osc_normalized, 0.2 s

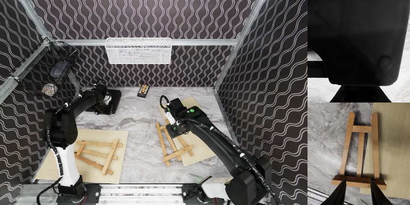R 260 -167 160, 23 11 -97, 43 -90 0, 40. L 456 255 46, 22 -2 -98, -9 -100 0, 39. Camera -56 -62 800, 63 0 -78, 0 -100 0

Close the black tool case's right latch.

[0.000, 0.000, 0.000, 0.000, 0.000, 0.000, 0.15, 0.017, -0.002, 0.002, -0.003, 0.000, -0.001, 0.40]
